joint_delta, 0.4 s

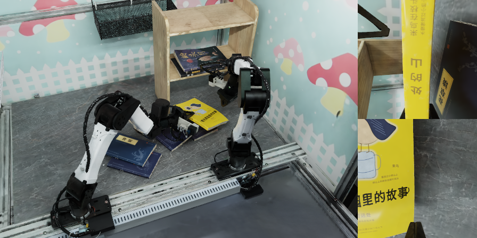R joints -21 77 57 -57 -12 -44, 258 -366 121, 27 12 -95, 40 -92 0, 0. L joints -57 132 70 49 18 91, 276 -221 80, 24 -94 -23, -11 21 -97, 13. Camera -726 236 1018, 70 -28 -66, -36 -93 1

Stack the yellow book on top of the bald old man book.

L500502503504496505487
